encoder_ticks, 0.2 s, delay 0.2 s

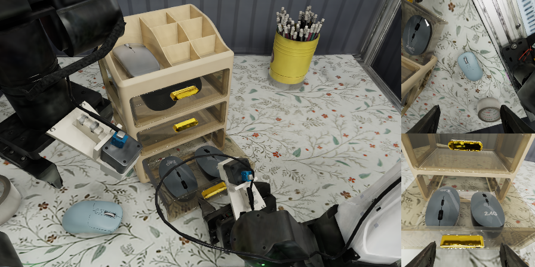R joints 87 93 17 41 58 27, 149 -25 61, 85 41 -33, 44 -90 4, 72. L joints -48 67 74 -93 -2 73, 117 184 205, 5 -2 -100, -85 52 -5, 69. Camera -133 30 497, 71 -3 -70, -4 -100 1
3043,3110,2244,2519,2703,2358,72,1502,2814,2886,986,2028,2881,69

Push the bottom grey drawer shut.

2912,3203,2313,2651,2557,2229,72,1502,2814,2886,986,2028,2881,68
